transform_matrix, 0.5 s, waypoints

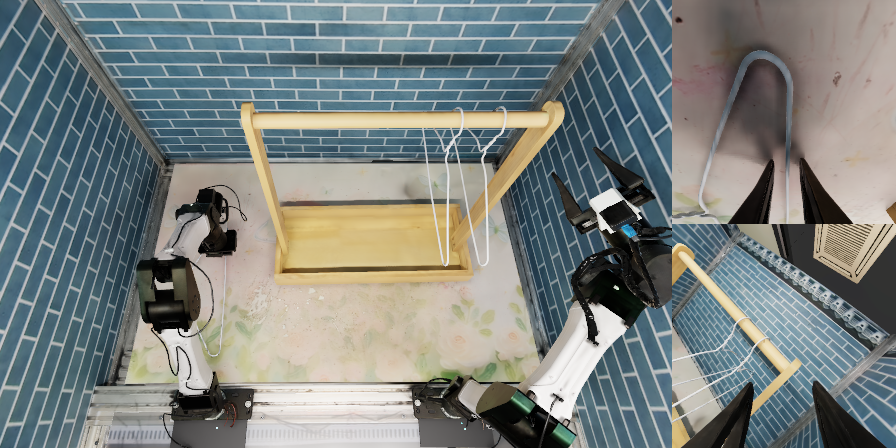R 329 -385 570, 81 53 24, 24 -68 70, 59. L 411 325 13, -1 -1 -100, 8 -100 1, 26. Camera 0 0 1038, 44 -1 -90, -1 -100 1
right matrix: -0.529 0.238 0.814 0.329 0.512 -0.676 0.530 -0.385 0.676 0.698 0.236 0.570; gripper: 0.059
left matrix: 0.997 0.083 -0.007 0.411 0.082 -0.997 -0.007 0.325 -0.007 0.006 -1.000 0.013; gripper: 0.026

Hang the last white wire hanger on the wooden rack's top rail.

right gripper: 0.057
left matrix: 0.996 0.083 -0.006 0.413 0.083 -0.996 -0.007 0.325 -0.006 0.007 -1.000 0.002; gripper: 0.000
